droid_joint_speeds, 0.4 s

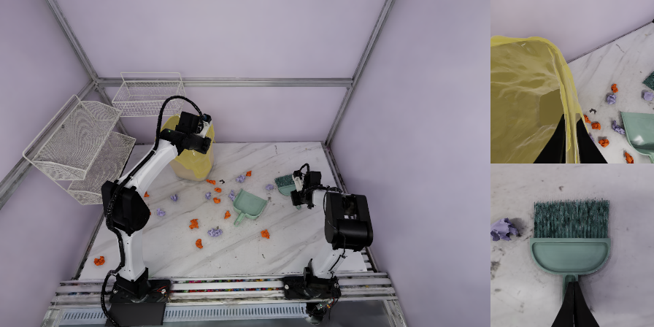R joints -7 99 45 -6 -11 -17, 377 -317 23, 52 12 -85, 22 -97 0, 0. L joints -22 118 116 -45 -2 7, 517 99 241, 65 -23 -73, -44 -89 -10, 8. Camera -130 -48 897, 63 -3 -78, -3 -100 2

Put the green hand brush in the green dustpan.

[0.00, 0.00, 0.01, 0.00, 0.01, 0.00, 0.57, -0.06, 0.03, 0.17, -0.14, -0.04, -0.04, 1.00]
